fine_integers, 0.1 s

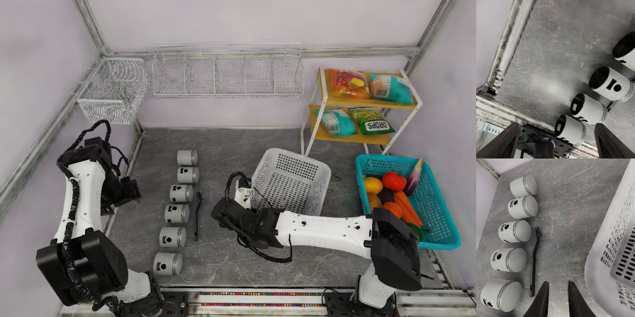R 246 78 153, 69 31 -65, 6 -92 -38, 22. L 237 398 189, 7 4 -100, 49 -87 0, 74. Camera -120 39 852, 63 2 -78, 1 -100 -2
24599,7764,15298,-25535,1307,-10415,2155,23744,39834,18939,-30185,-7938,-1162,7395

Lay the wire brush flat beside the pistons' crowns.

24620,7858,15685,-25420,1347,-10430,2226,23758,39839,18938,-30184,-7938,-1172,7352
